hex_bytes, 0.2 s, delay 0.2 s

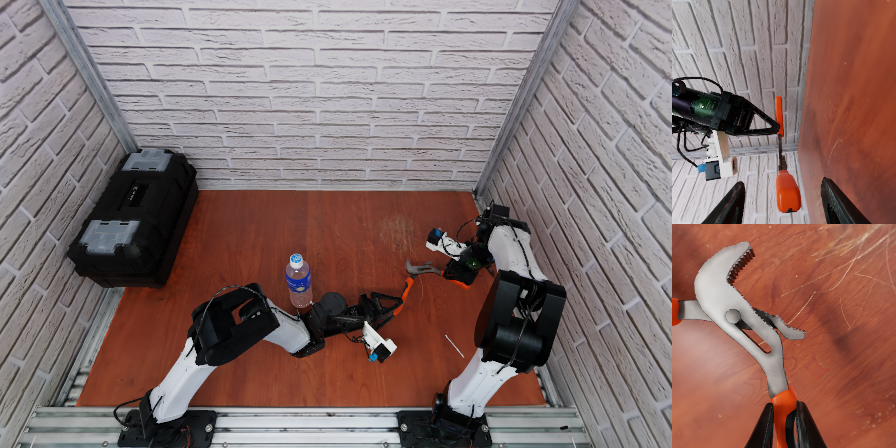R 311 786 475, -28 94 19, 60 1 80, 17. L 160 796 381, 96 7 28, -7 100 -1, 56. Camera 893, 1 78 63, 100 -2 0

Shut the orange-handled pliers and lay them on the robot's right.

800800800800800800FA17FF7FD7F8805806803D60
